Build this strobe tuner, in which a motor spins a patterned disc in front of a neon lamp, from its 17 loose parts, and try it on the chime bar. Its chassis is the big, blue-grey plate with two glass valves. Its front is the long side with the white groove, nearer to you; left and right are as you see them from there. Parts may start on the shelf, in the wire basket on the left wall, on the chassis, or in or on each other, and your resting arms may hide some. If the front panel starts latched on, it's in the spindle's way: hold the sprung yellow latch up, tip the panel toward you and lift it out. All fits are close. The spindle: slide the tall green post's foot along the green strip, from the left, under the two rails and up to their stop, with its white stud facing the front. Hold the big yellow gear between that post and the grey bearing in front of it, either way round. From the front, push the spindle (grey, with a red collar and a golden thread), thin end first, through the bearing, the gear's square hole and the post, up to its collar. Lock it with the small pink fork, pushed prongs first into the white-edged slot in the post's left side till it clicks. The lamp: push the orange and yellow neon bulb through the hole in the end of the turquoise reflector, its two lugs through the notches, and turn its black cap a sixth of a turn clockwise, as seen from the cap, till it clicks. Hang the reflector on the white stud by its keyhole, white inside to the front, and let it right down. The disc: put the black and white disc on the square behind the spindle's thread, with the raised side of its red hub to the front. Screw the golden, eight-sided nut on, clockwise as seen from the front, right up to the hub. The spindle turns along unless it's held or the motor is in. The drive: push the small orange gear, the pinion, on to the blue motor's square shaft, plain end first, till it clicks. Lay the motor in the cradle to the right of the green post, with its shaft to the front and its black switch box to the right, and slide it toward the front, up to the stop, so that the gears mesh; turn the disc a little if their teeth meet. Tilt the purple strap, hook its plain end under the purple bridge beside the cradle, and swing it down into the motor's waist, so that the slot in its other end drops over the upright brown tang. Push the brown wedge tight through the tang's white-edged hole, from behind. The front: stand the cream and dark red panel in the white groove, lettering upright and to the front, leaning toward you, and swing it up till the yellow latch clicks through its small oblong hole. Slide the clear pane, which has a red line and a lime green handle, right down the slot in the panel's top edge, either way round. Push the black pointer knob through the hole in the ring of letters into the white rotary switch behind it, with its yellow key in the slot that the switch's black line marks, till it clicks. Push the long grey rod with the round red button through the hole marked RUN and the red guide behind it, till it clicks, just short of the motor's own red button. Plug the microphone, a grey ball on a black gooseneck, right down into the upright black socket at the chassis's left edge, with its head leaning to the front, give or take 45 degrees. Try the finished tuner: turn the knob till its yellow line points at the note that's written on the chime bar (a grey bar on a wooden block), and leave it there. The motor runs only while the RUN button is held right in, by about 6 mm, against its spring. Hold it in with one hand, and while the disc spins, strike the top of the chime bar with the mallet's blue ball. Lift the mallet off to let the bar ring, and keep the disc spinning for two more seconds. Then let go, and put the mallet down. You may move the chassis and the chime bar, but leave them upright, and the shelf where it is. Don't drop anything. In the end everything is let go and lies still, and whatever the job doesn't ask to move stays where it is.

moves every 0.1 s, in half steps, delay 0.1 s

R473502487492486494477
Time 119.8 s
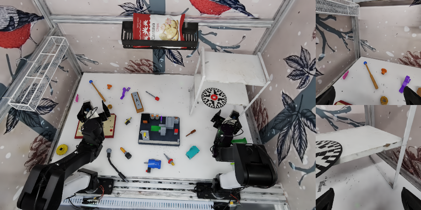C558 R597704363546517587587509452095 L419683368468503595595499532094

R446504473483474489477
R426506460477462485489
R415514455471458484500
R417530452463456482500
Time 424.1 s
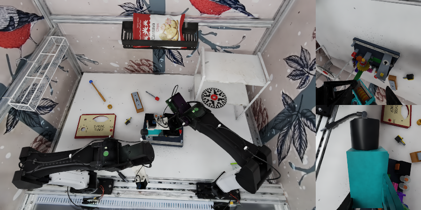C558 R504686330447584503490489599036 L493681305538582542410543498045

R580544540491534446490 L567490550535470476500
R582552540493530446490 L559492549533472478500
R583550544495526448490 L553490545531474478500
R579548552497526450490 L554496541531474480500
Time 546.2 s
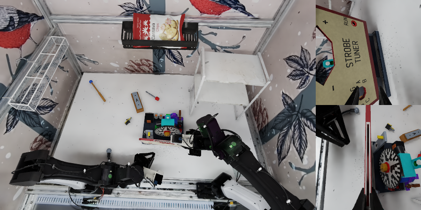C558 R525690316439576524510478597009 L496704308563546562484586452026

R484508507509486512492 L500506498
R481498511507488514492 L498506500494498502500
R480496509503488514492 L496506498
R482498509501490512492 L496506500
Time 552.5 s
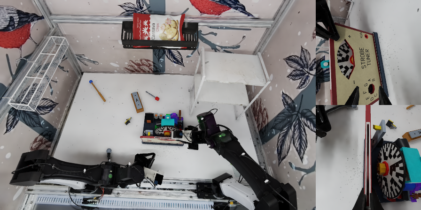C558 R524698326431569521507477597009 L496705308562548562483585450026

R498504500
R498504500
R498504500
R500504502
R500504502
R500504502
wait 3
R500504502498500500492
R498506502496498500492
R500506504492498500492
R500504504488498501492
R500502508486498501492
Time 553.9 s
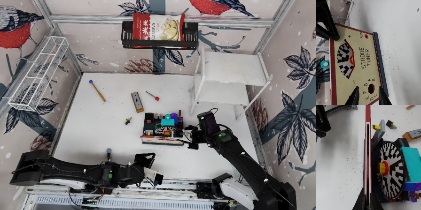C558 R524698326430569520507479597009 L496705308562548562483585450026

R500502508486498501492
R500502508486498501492
R500504506486498501492
R500504506490498499492
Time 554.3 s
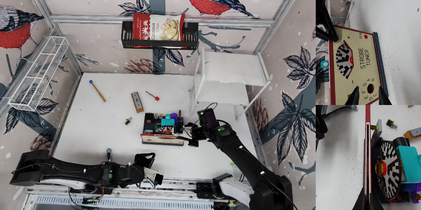C558 R524698328430569516507484598009 L496705308562548562483585450026

R500504506492500498492
R500504504
R500506504
R500506502
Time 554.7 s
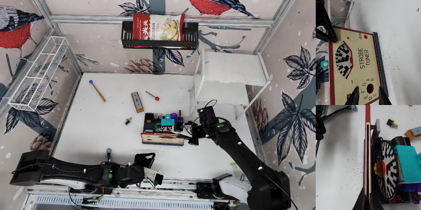C558 R524697329429569514507487599009 L496705308562548562483585450026

R500506502
R500506502
R502506502
R502506502
R500506502
R500508502
R500506502
R502506502
R502506502
R500506502
R500506502490498499492
R502506502482496501492
R503502510478496501492
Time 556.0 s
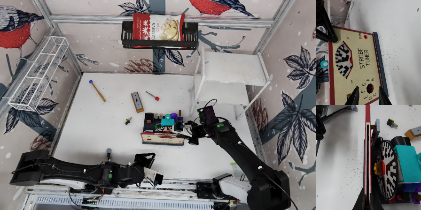C558 R524697330429569512507489599009 L496705308562548562483585450026

R503502514476498501492
R503504514478498501492
R503508512478498499492
R501508510484498499492
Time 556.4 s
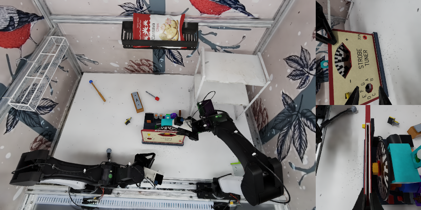C558 R525697334428570505507500600009 L496705308562548562483585450026

R501508510488498499492
R500508508492502498492
R500508508492502498492
R500508506492504498492
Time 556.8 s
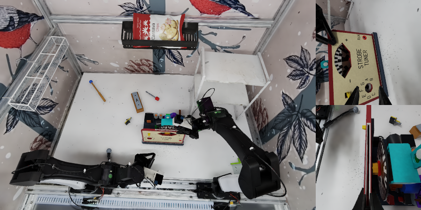C558 R525697334428569502505502600009 L496705308562548562483585450026

R500508506492504498492
R500506500496504498492
R498506496502502498492
R497504490506502496492
R499504488508504496492
R499504488506502496492
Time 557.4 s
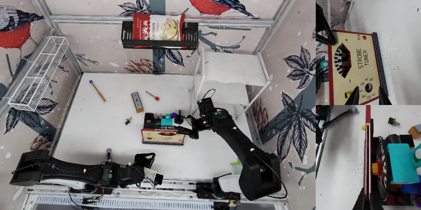C558 R525697334428569505506499600009 L496705308562548562483585450026

R499504490
R499504490
R499504490
R499504490502500494492
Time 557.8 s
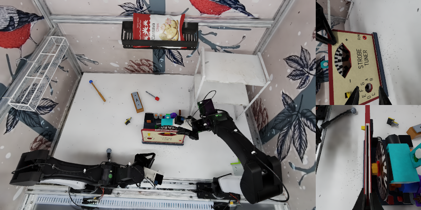C558 R525697334427569506507499600009 L496705308562548562483585450026

R499504490502500494492
R499504490502498494492
R499504490502498494492
R499504490502498494492
R499504490500498494492
R499504490
R499504490
R499504490
R502502496500500498492
R502500502
R502500502500500500519
R502500500500500500519
R502500500500500500515
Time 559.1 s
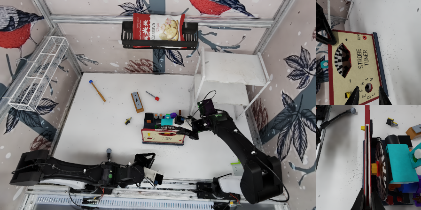C558 R525697335427568508507496600026 L496705308562548562483585450026

R504502492
R505502490494500498500
R505502488492500498500
R529482486492502496500
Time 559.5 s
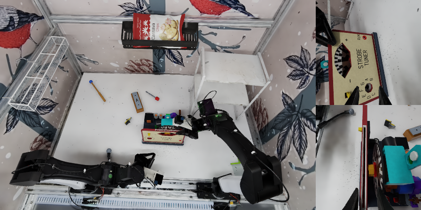C558 R524697335427568508507495600026 L496705308562548562483585450026

R551462485492502496500
R575462486487512491500
R583470481483520485500
R561486473481516487500
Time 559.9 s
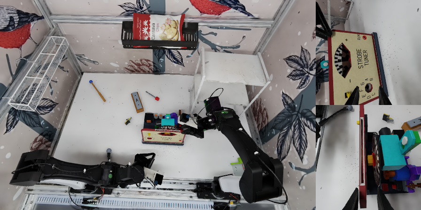C558 R532694336430570509512499599026 L496705308562548562483585450026

R564494470479520479519
R575496474477524475519
R591498477474530469509
R595502475472534467500
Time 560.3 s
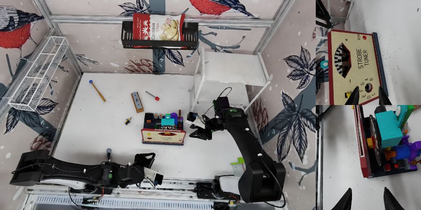C558 R543695333437577508523509597045 L496705308562548562483585450026

R591506471468534468500
R590510469466534466500
R588510469464536466500
R588514469462538466500
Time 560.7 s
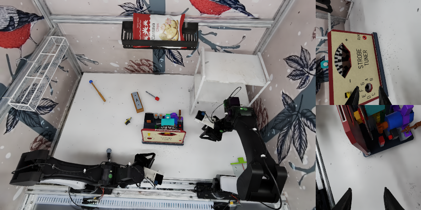C558 R558696331451587508543516589045 L496705308562548562483585450026

R586518469460538466500
R586520469460538466500
R585520471462538466500
R584520469462538466500
